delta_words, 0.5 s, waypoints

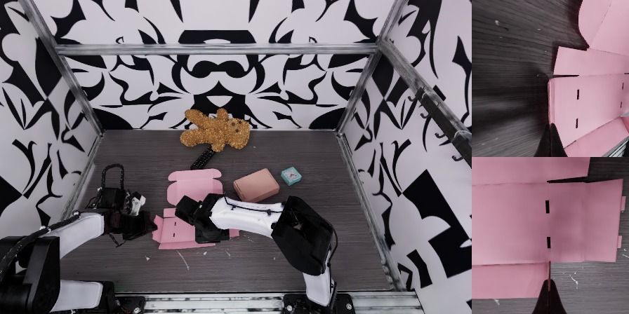R -62 814 323, 1 98 18, 100 -2 5, 1. L -274 841 362, 49 83 27, 83 -54 13, 1. Camera 878, 1 78 63, 100 -1 0

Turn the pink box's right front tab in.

R left 2 down 15 near 8 tipnear 3 cw 2 tipleft 1 close 1 L left 2 down 4 near 6 tipaway 7 cw 2 tipleft 1 close 1
